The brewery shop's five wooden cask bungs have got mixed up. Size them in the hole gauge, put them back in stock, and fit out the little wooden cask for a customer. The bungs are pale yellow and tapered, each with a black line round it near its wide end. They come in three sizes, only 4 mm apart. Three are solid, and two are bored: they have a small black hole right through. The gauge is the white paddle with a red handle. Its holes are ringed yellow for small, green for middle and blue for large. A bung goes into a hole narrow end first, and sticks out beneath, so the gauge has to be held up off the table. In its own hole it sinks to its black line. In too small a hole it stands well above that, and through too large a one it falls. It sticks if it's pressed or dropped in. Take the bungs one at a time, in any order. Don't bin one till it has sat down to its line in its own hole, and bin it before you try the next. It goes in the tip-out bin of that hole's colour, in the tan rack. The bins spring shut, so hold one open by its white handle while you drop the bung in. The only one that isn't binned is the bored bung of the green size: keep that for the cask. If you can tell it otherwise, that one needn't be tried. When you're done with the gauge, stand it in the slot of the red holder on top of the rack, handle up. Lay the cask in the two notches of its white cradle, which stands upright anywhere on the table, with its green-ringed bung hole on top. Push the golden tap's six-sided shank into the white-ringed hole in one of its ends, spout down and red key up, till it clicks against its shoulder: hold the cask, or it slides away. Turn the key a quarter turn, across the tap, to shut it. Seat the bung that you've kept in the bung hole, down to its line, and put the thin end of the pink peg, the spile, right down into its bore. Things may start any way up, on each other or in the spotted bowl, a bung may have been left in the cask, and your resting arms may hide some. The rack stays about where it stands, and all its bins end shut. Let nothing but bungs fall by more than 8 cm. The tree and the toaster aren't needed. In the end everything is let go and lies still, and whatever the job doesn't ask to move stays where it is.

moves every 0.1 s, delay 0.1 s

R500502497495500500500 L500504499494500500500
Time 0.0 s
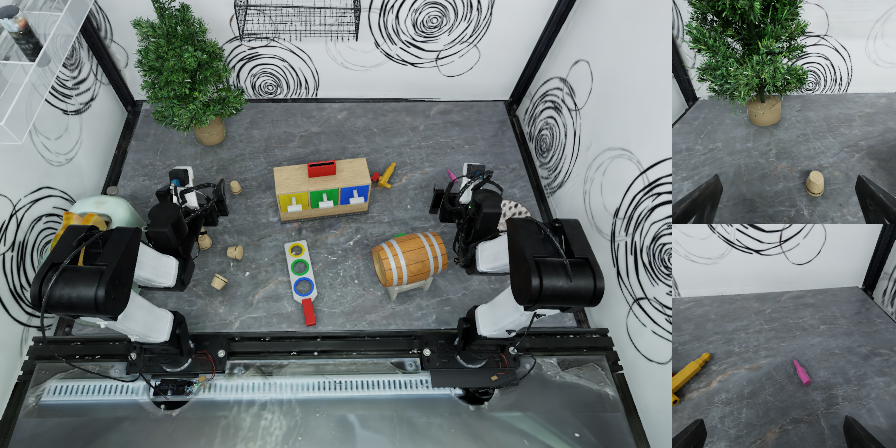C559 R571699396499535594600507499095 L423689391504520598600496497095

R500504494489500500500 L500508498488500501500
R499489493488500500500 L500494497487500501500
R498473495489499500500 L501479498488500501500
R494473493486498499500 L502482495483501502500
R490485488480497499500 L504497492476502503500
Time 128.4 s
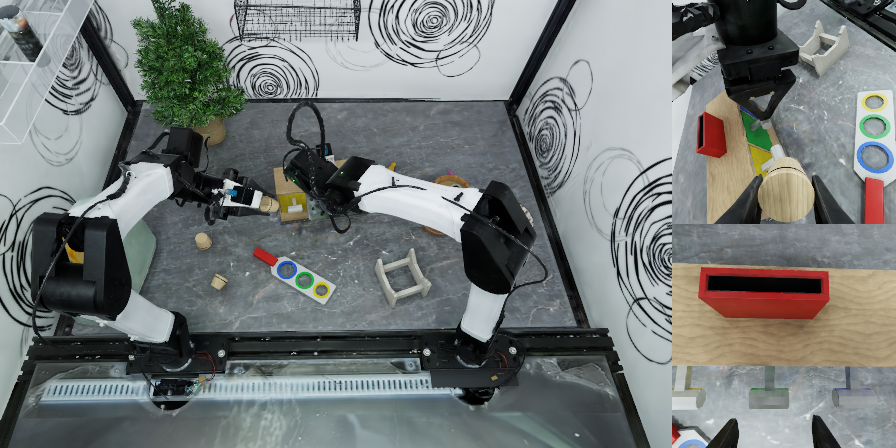C559 R496689377494585552599497515051 L465678367584553506478545413034

hold
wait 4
R496504503499500502500
R492508506498500505500
R492513508498500504500
R494517508498500504500
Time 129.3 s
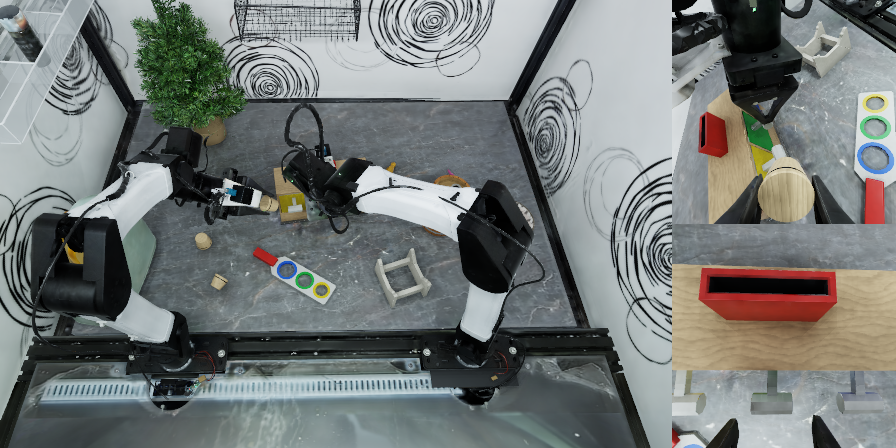C559 R494691378493585552599498516051 L465678367585553506478545413034

R497516507
R498515507498500502500
R498510506
R498507505
R499504503
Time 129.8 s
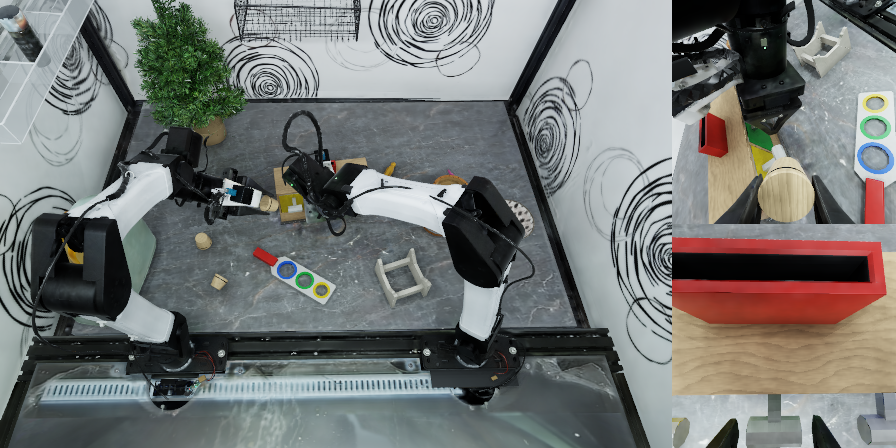C559 R494697380494586551599499514051 L465678367585553506478545413034

R499502502
hold
hold
hold
hold
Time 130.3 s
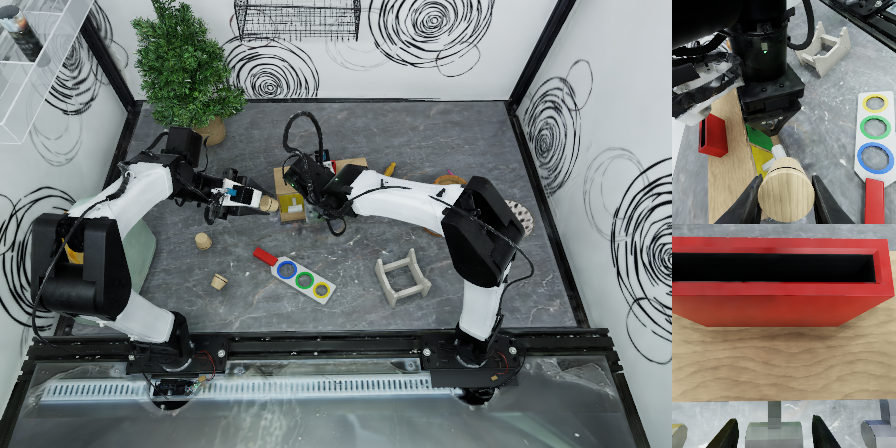C559 R494697380493586551599500514051 L465678367585553506478545413034

R499500502499499500475
R498499502501499500475
R496496504505500502487
R494493506509501503495
R494492507517501505495
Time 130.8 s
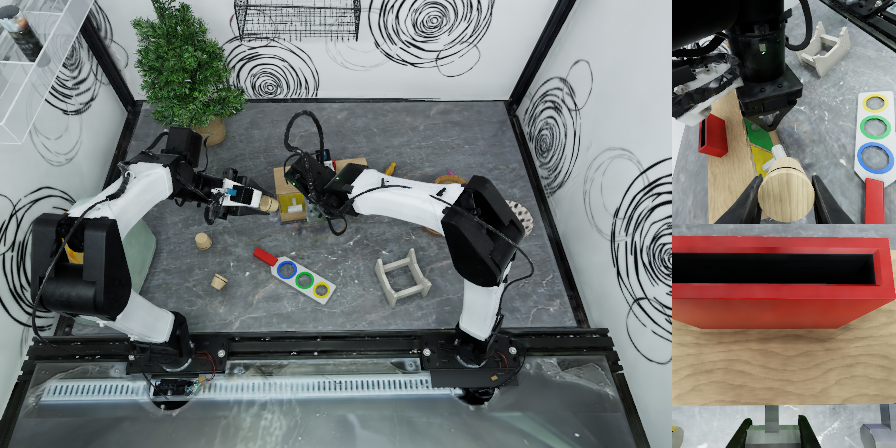C559 R494697380493585551599500514032 L465678367584553506478545413033

R493490508523502507495
R493488508528503509505
R493486507531503510500
R493485506533504511500 L500500501
R492484505534504511500 L500499503501499500490
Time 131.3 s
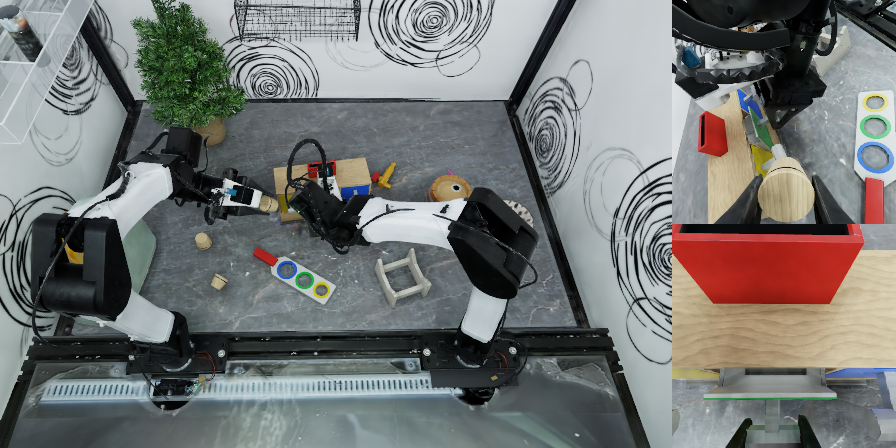C559 R494700377489566575599500515032 L465678367584553506478545413033

R491482504533503512500 L509501512501498501490
R492481504533503513500 L518503521
R493482503532503512500 L535506529
R494483501531503512500 L549507534
R496489500527502509500 L558507530501500500490
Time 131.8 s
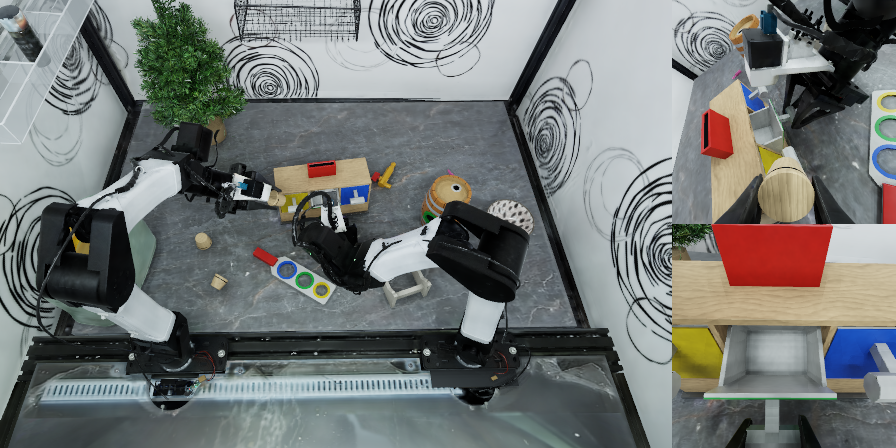C559 R495703375485537592599500516032 L475682374583555506478543412033

R498495498523502506500 L560505526501500499490
R499499498516501504500 L551504519501501499490
R500502498511501501500 L543503513501501499490
R500501498506500500500 L526501509
R500499498503500500500 L515499506
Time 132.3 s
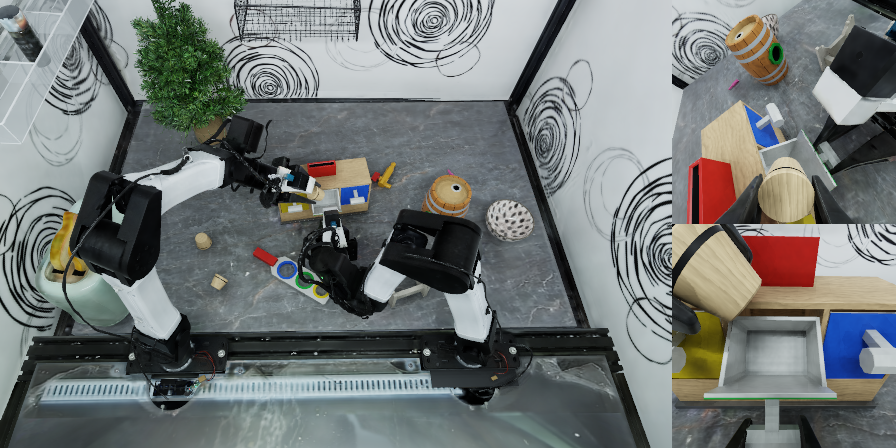C559 R495705375485521597599500515032 L491685379583555503475541412033

L508497506
L506497505
L506497504
L505498502
L504500501
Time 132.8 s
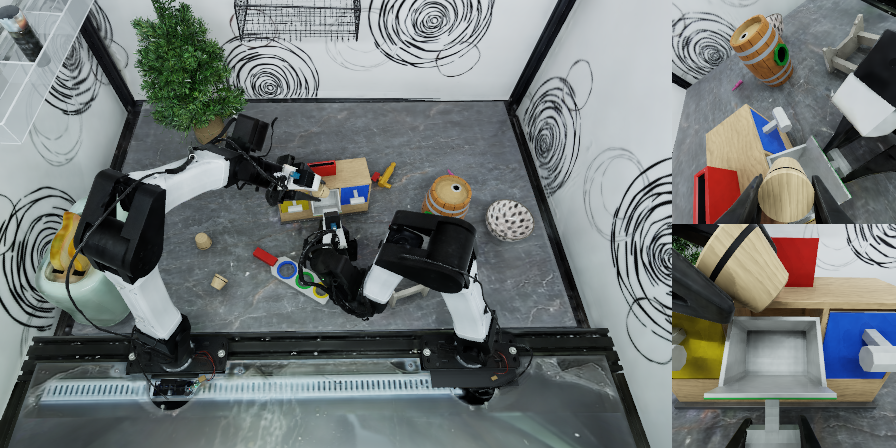C559 R495705375485521597599500515032 L492684380584555504476543413033

L502501500
hold
hold
hold
L504502500
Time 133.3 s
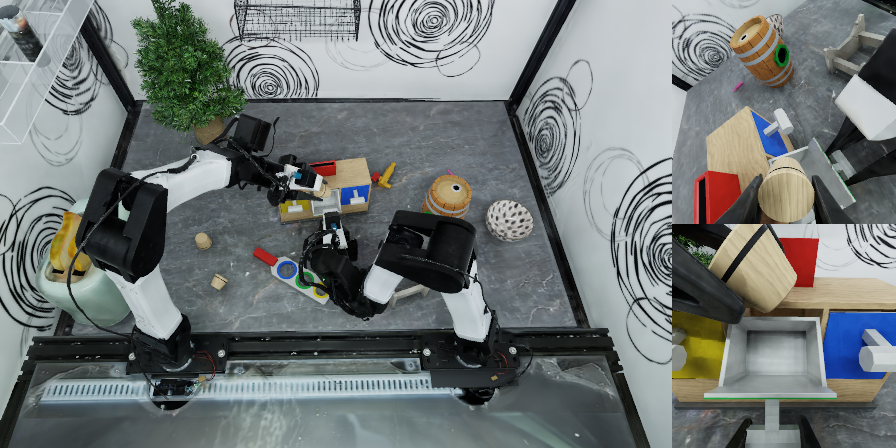C559 R495705375485521597599500516032 L493684380584555504476543413033

L508505500501500499490
L507509500
L503512499
L499515498
L497518496
L497517496497500501490
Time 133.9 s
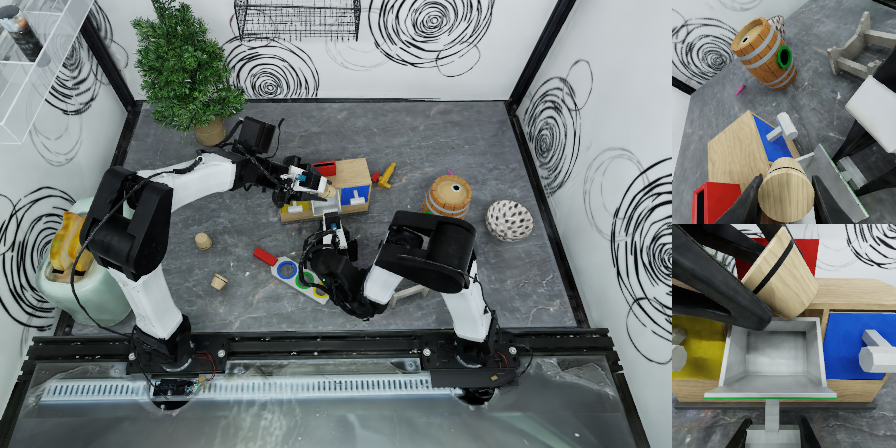C559 R495705374485521597599500516032 L495686381585553505476546414033

L497515496497500501490
L497512496497500501490
L497509495
L496509494497500501514
L495510493496500502512
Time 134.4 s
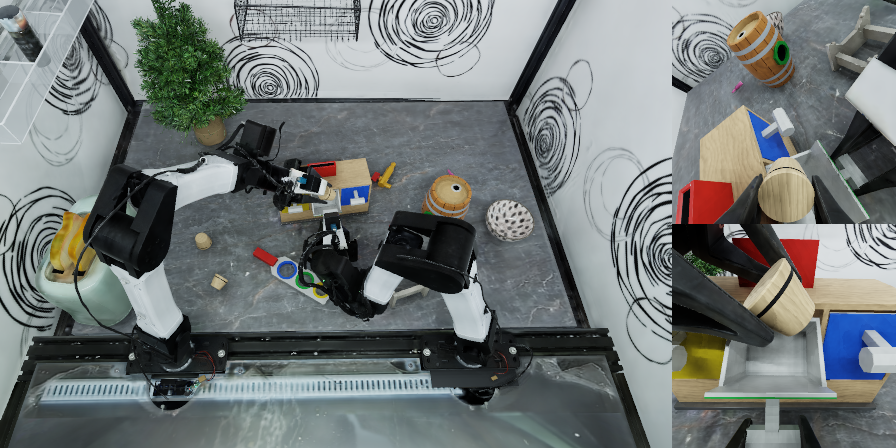C559 R495705374485520597599500515032 L495688381584554505476545414040

L495502491495500502508
L494494491495500503500
L496483494497500502500
L498471498501500500500
L498473499
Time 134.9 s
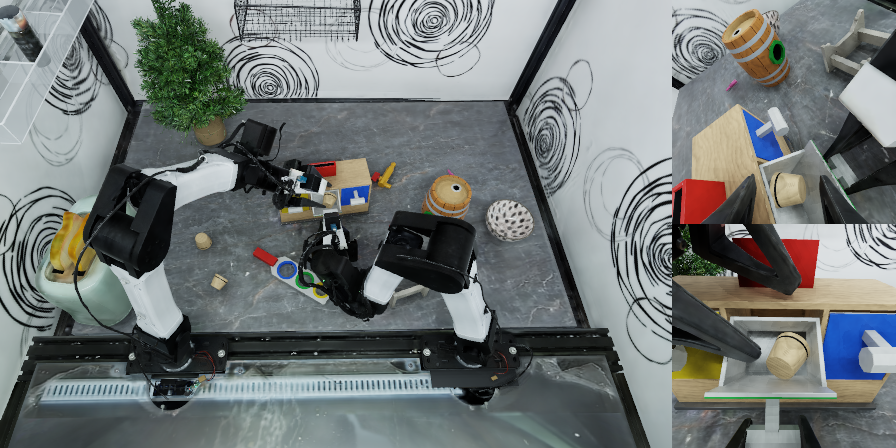C559 R495705374485520597599500515032 L495686381583555503476541412045

L497481496
L497489495
L497493495
L497493496
L497493496
